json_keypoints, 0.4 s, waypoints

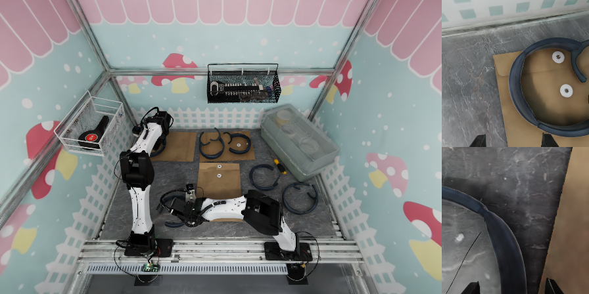R 172 144 37, 46 26 -85, 26 -95 -15, 46. L 471 386 143, 16 59 -79, 98 -17 7, 40. Camera -151 -6 914, 63 1 -78, 2 -100 1
{"right": {"points": [116.5, 112.4, 138.3, 163.8, 175.3, 41.8, 180.7, 112.0, 31.7]}, "left": {"points": [451.2, 315.2, 237.9, 500.3, 380.3, 144.9, 441.4, 390.7, 140.4]}}

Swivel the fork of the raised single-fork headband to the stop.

{"right": {"points": [122.3, 114.6, 125.9, 167.0, 179.7, 29.6, 184.9, 116.8, 18.2]}, "left": {"points": [462.7, 313.2, 238.8, 505.8, 376.2, 141.4, 445.9, 385.8, 140.0]}}
